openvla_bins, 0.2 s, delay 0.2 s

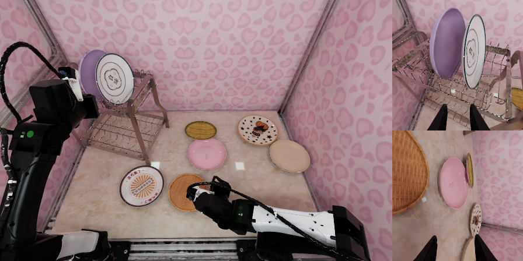R 73 208 772, -10 -35 93, 19 -93 -32, 43. L -351 -103 643, -11 -47 87, 99 -10 8, 30. Camera 873, -1 -64 -77

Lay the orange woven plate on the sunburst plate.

119 140 127 127 125 116 113 128 128 128 128 128 128 81
